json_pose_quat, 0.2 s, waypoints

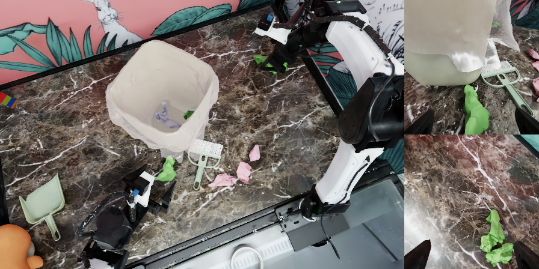R 471 -363 128, 37 37 -85, 72 -69 1, 98. L 240 81 79, 61 -72 -33, -76 -64 1, 92. Camera 131 -10 750, 26 -10 -96, -36 -93 0
{"right": {"position": [0.471, -0.363, 0.128], "rotation": [0.103, -0.885, -0.378, -0.251], "gripper": 0.098}, "left": {"position": [0.240, 0.081, 0.079], "rotation": [0.245, 0.741, -0.343, 0.522], "gripper": 0.092}}

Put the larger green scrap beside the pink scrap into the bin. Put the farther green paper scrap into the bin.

{"right": {"position": [0.486, -0.397, 0.090], "rotation": [0.125, -0.874, -0.397, -0.251]}, "left": {"position": [0.240, 0.081, 0.077], "rotation": [0.245, 0.743, -0.343, 0.520]}}
